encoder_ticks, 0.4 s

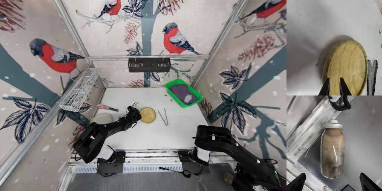R joints -122 65 42 -51 4 15, -127 -489 90, -21 -20 -96, -68 73 0, 94. L joints -34 88 36 5 -3 -61, 316 104 57, 60 -34 -72, 27 -76 58, 19. Camera -52 63 795, 64 0 -77, -1 -100 -1
663,2785,2530,1465,2093,2217,94,1663,3044,2459,2108,2016,1356,19

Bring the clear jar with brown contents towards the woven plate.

663,2818,2455,1604,2099,2216,95,1644,2949,2434,2015,1999,1340,20
